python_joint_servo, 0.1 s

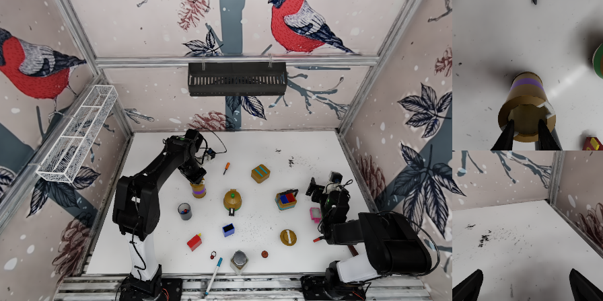R joints -2 87 11 62 14 3, 354 -353 98, 94 -25 -25, -26 -96 -1, 91. L joints -17 110 93 -65 4 27, 373 172 109, 10 -10 -99, -71 -71 0, 25. Camera -119 49 883, 64 0 -77, -1 -100 -1
right.servo_j([-0.035, 1.511, 0.199, 1.078, 0.237, 0.054])
right.gripper.move(0.091)
left.servo_j([-0.297, 1.922, 1.626, -1.128, 0.075, 0.468])
left.gripper.move(0.025)

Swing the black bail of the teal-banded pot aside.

left.servo_j([-0.294, 1.914, 1.630, -1.134, 0.073, 0.466])
left.gripper.move(0.024)
